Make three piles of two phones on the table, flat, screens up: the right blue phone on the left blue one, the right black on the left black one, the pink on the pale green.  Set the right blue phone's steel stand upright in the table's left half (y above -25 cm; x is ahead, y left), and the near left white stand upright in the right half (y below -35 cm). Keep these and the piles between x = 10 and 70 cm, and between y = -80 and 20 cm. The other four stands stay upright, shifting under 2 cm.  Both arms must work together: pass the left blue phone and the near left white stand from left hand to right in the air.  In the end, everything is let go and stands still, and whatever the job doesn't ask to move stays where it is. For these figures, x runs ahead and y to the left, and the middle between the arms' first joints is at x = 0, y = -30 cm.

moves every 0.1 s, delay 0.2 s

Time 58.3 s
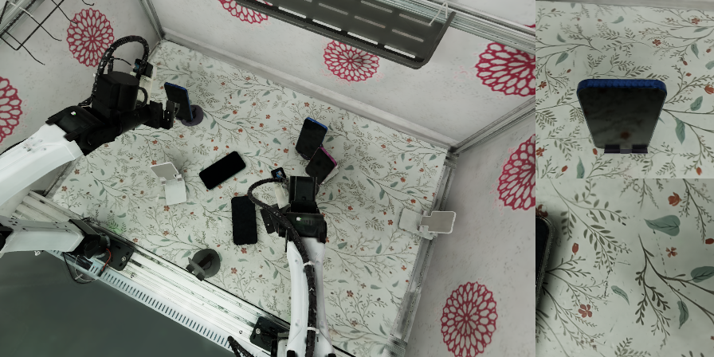C572 R511687288488593535594499534092 L427662356519567571595505470092

L500502499
L500502499
L500502499
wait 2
L501505505498500501500
L503508511496500501500
L505511519492500503500
L508513527488500504500
L509513528484500505500
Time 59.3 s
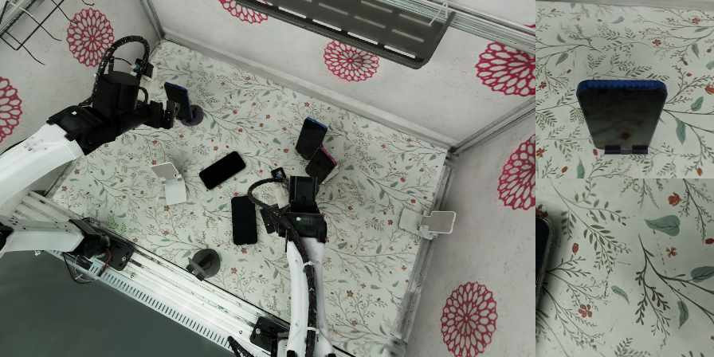C572 R511687288488593535594499534092 L428664358518569570595506470092

L508515524481500505500
L505522519482501505500
L502529513483501505500
L500532508485501504500
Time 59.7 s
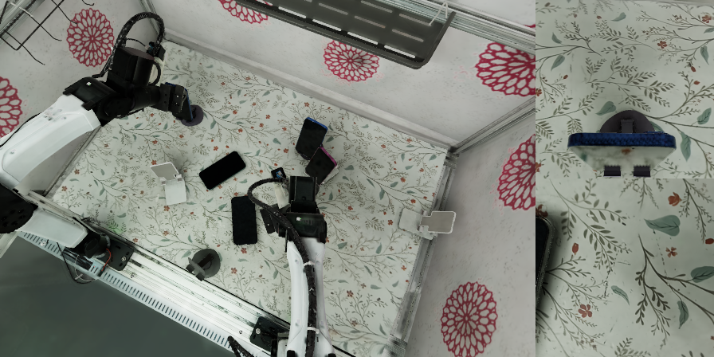C572 R511687288488593535594499534092 L431665369514577562595506471092

L501528506488501503500
L501519504491501502500
L501514505494501501500
L501513506495500500500
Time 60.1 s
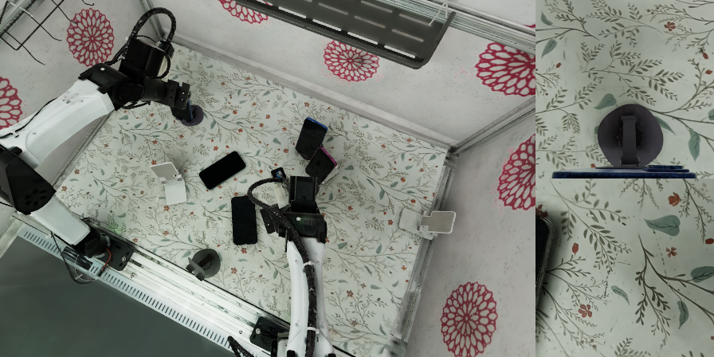C572 R511687288488593535594499534092 L431672371511583554595507470092

L501514506496500500500
L502515507496500500500
L503515508
L503514509
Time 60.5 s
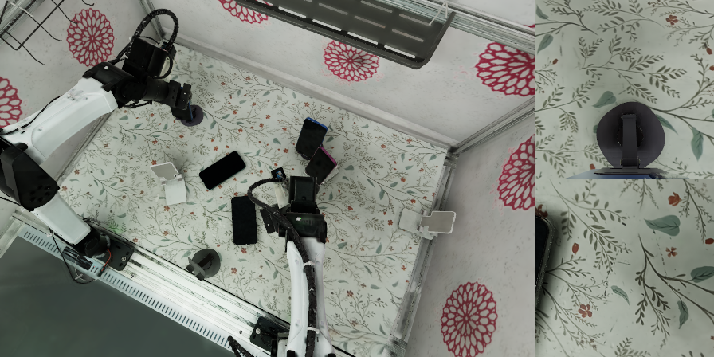C572 R511687288488593535594499534092 L431675372511585552595507470092

L503512509
L503509508
L503507507
L502506506
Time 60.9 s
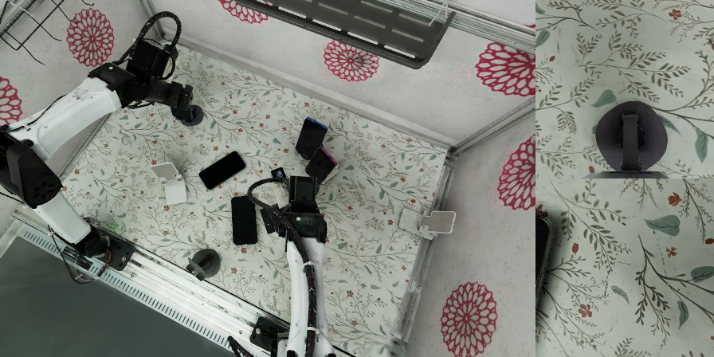C572 R511687288488593535594499534092 L431677373510585552595507470092

L502507506
L501506505
L501502503
L501498501
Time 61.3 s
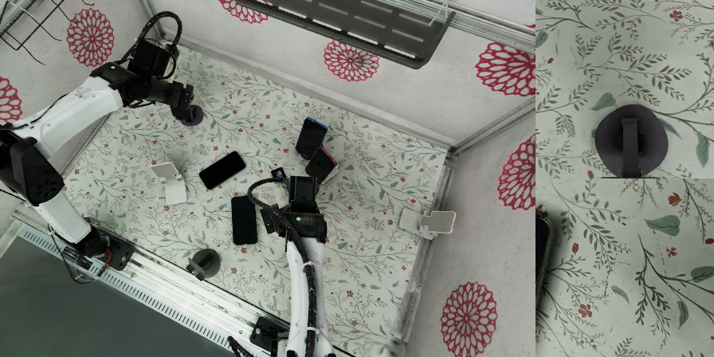C572 R511687288488593535594499534092 L432679374510586551595506470092

L501497500
hold
hold
hold
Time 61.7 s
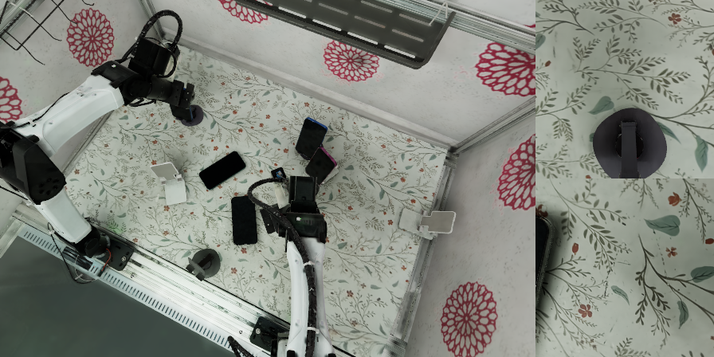C572 R511687288488593535594499534092 L432678375511585551595506470092

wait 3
R494498501502500500500 L500501499500500501463
R489497501504500500500 L499501499500500501463
R483495502508500500500 L500501499500500500481
R478493503511500500500 L500501498500500500485
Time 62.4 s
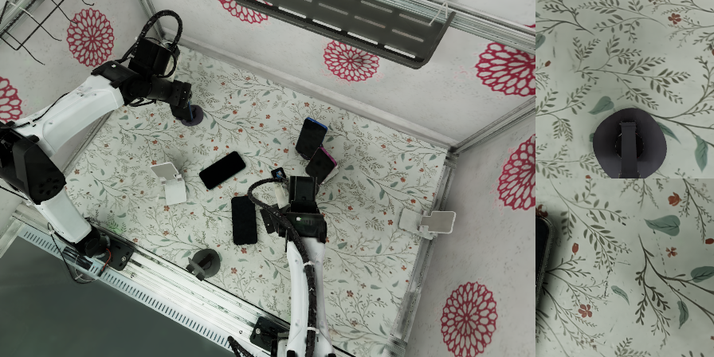C572 R510687288488593535594499534092 L432678375512585551595505469071

R476490503515500499500 L500501498500500500485
R476487506518501499500 L500501499500500500485
R477486508520502499500 L499495498
R478486509520502500500 L499490497502500499490
